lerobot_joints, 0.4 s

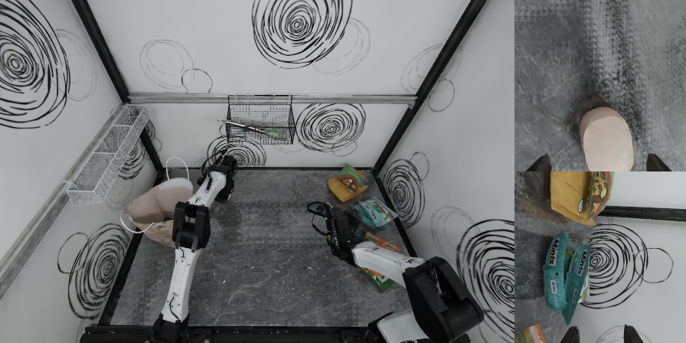R joints 21 88 39 14 56 -60, 379 -304 152, 73 -61 -32, 25 -19 95, 31. L joints -14 146 131 -60 -14 -87, 549 220 45, 30 16 -94, 93 -27 25, 68. Camera -75 64 892, 67 0 -74, 0 -100 1
{"right_j1.pos": 21.3, "right_j2.pos": 87.9, "right_j3.pos": 38.8, "right_j4.pos": 13.5, "right_j5.pos": 56.1, "right_j6.pos": -59.5, "right_grip.pos": 33, "left_j1.pos": -14.1, "left_j2.pos": 146.4, "left_j3.pos": 131.4, "left_j4.pos": -59.7, "left_j5.pos": -13.7, "left_j6.pos": -86.7, "left_grip.pos": 73}

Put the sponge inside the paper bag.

{"right_j1.pos": 21.3, "right_j2.pos": 87.9, "right_j3.pos": 38.8, "right_j4.pos": 13.5, "right_j5.pos": 56.1, "right_j6.pos": -59.5, "right_grip.pos": 33, "left_j1.pos": -13.7, "left_j2.pos": 148.8, "left_j3.pos": 131.8, "left_j4.pos": -56.6, "left_j5.pos": -12.3, "left_j6.pos": -85.6, "left_grip.pos": 73}
